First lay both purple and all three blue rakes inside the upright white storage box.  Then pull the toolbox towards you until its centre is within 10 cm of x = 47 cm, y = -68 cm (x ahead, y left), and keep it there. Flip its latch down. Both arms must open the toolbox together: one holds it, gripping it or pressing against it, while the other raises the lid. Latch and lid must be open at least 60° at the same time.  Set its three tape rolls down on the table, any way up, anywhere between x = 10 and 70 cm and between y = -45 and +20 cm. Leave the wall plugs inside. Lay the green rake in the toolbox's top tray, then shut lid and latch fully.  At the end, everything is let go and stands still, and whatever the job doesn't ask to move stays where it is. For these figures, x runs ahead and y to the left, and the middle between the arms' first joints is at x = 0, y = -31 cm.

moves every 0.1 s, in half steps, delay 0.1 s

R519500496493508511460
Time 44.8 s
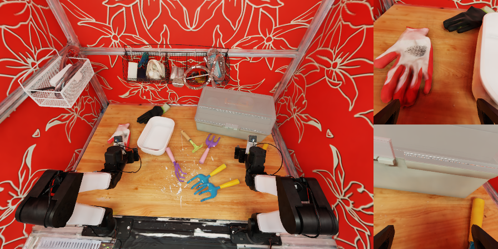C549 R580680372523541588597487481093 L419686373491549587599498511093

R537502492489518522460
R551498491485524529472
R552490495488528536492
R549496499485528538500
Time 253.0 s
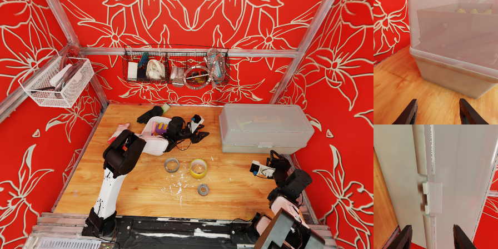C549 R597666352504519598502402519049 L526670393589523539540500408050

hold
hold
hold
hold
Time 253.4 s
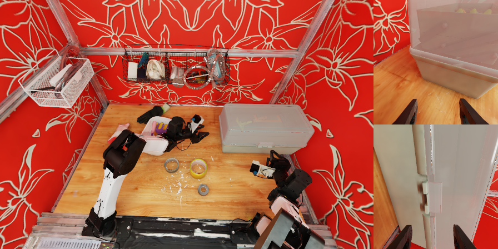C549 R597665352504519598502402519049 L526670393589523539540500408050

hold
hold
hold
hold
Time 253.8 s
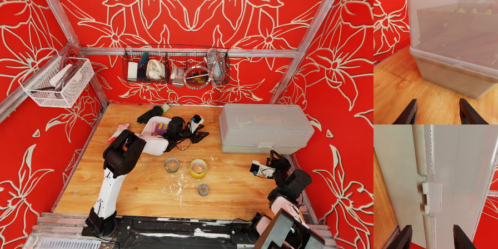C549 R597665352504519598502402519049 L526670393589523539540500408050

done
